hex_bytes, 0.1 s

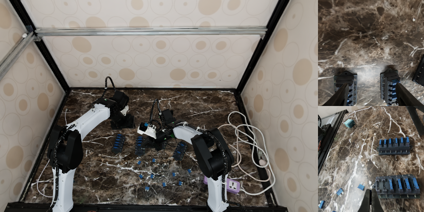R -83 840 413, -82 54 -16, -1 28 96, 4. L -176 849 524, 23 96 14, 97 -22 -5, 70. Camera 929, -1 79 62, 100 1 0

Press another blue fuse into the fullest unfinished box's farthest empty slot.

7DB80281A7D37D577DFFF80682D8647D37E57D1426
